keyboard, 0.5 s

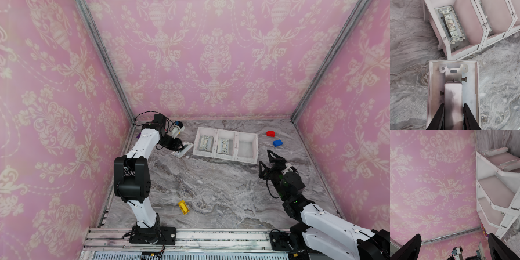R 310 701 427, -16 10 98, -23 96 -14, 80. L -99 739 523, 52 82 23, 75 -32 -57, 21. Camera 897, -2 76 65, 100 3 0

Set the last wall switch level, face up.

L> d30 r25 s36 k3 q9 l10 x21
